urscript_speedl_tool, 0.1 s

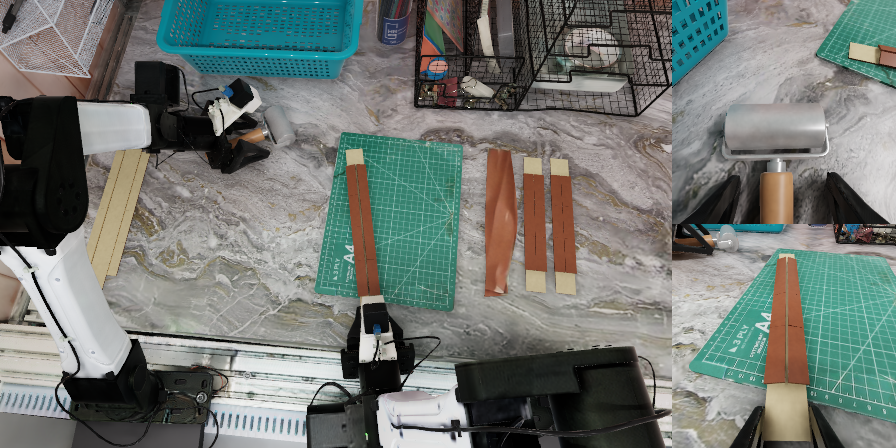R 28 709 124, -7 42 90, 100 -1 8, 29. L -170 706 438, 75 61 28, 38 -4 -92, 64. Camera 721, -3 93 36, 100 4 0

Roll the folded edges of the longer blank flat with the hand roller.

speedl(in_tool([0.000, 0.000, 0.000, 0.00, 0.00, 0.00]), a=5) # right
rq_move(255) # right
speedl(in_tool([0.000, 0.000, 0.000, 0.02, -0.04, -0.01]), a=5) # left
rq_move(68) # left
